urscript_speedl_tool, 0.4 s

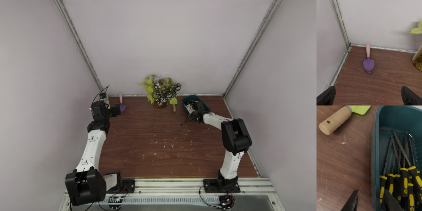R 245 831 612, -9 77 63, 86 -26 44, 39. L -318 622 525, -13 44 89, 99 0 15, 93. Camera 897, -1 76 65, 100 2 0

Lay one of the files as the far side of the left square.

speedl(in_tool([0.000, 0.000, 0.029, -0.01, 0.00, 0.00]), a=5) # right
rq_move(151) # right
speedl(in_tool([0.001, 0.000, 0.000, 0.00, 0.01, 0.00]), a=5) # left
rq_move(0) # left
